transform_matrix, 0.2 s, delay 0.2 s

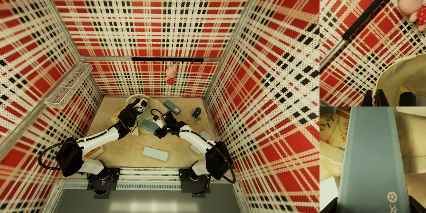R 264 -58 143, 26 55 -79, 78 -60 -16, 74. L 397 86 338, 99 -14 7, -5 -71 -71, 5. Camera -121 -65 895, 64 0 -77, 1 -100 1
right matrix: 0.562 0.785 0.261 0.264 0.580 -0.599 0.552 -0.058 0.590 -0.159 -0.792 0.143; gripper: 0.074
left matrix: -0.153 -0.051 0.987 0.397 -0.693 -0.706 -0.144 0.086 0.704 -0.706 0.072 0.338; gripper: 0.005

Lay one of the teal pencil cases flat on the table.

right matrix: 0.498 0.813 0.304 0.255 0.542 -0.564 0.622 -0.095 0.677 -0.145 -0.721 0.171; gripper: 0.033
left matrix: -0.153 -0.077 0.985 0.395 -0.696 -0.699 -0.163 0.080 0.701 -0.711 0.054 0.331; gripper: 0.000
